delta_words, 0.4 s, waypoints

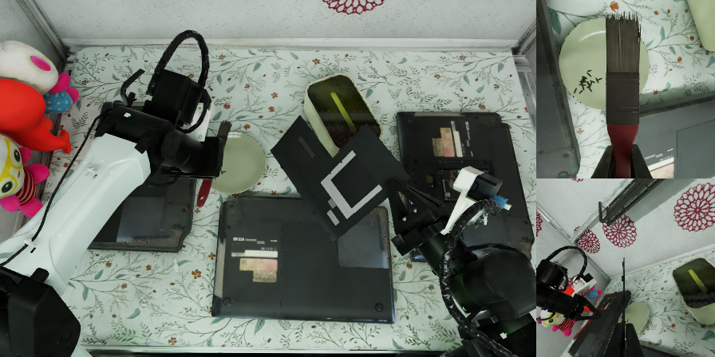R 189 560 223, -51 0 86, 68 61 40, 2. L -102 673 312, 31 92 23, 95 -28 -15, 12. Camera 821, 0 92 39, 100 0 0

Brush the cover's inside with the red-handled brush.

R right 0 tipaway 0 close 2 L right 40 up 61 near 49 tipnear 14 cw 3 tipright 19 close 12
